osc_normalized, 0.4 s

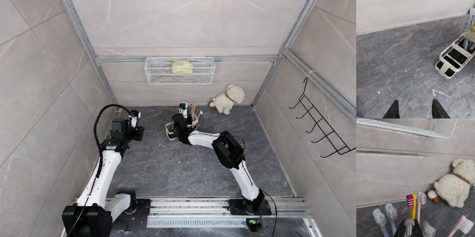R 509 -1 201, 94 -35 -4, -34 -93 14, 9. L 337 270 243, 79 -20 -57, -25 -97 -1, 33. Camera -135 56 877, 65 1 -76, 0 -100 -1

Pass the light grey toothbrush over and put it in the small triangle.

[0.005, -0.008, 0.000, -0.001, -0.001, -0.012, 0.41, 0.000, 0.000, 0.000, 0.000, 0.000, 0.000, 0.28]
